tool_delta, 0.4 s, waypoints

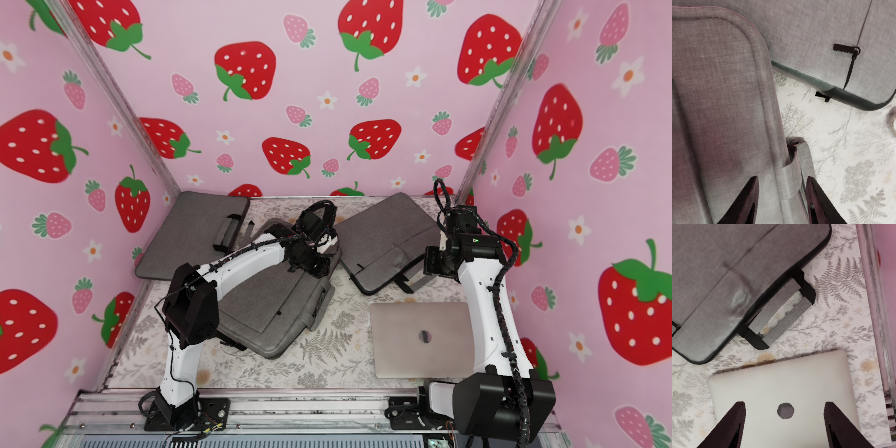R 260 664 391, 8 92 39, 98 0 -20, 59. L -59 788 458, 34 93 17, 78 -18 -60, 35. Camera 879, -2 78 63, 100 2 0

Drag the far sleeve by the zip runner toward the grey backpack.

R500500500500499499501 L528519521505508529501
